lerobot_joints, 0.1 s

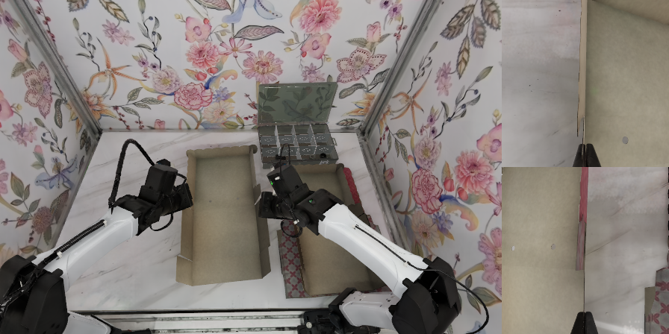R joints 32 73 58 -38 1 37, 292 -128 186, 51 31 -80, 0 -93 -36, 2. L joints -30 88 60 -20 -2 -37, 364 105 155, 60 -30 -74, 1 -92 39, 2. Camera -108 -28 900, 60 -8 -79, -11 -99 2
{"right_j1.pos": 31.8, "right_j2.pos": 73.1, "right_j3.pos": 58.2, "right_j4.pos": -37.5, "right_j5.pos": 0.8, "right_j6.pos": 36.9, "right_grip.pos": 2, "left_j1.pos": -29.7, "left_j2.pos": 88.1, "left_j3.pos": 60.0, "left_j4.pos": -20.2, "left_j5.pos": -1.6, "left_j6.pos": -37.2, "left_grip.pos": 2}

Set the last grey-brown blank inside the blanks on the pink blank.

{"right_j1.pos": 23.4, "right_j2.pos": 68.6, "right_j3.pos": 54.2, "right_j4.pos": -42.4, "right_j5.pos": -8.2, "right_j6.pos": 25.6, "right_grip.pos": 0, "left_j1.pos": -36.3, "left_j2.pos": 92.2, "left_j3.pos": 66.0, "left_j4.pos": -22.8, "left_j5.pos": -9.8, "left_j6.pos": -43.4, "left_grip.pos": 0}
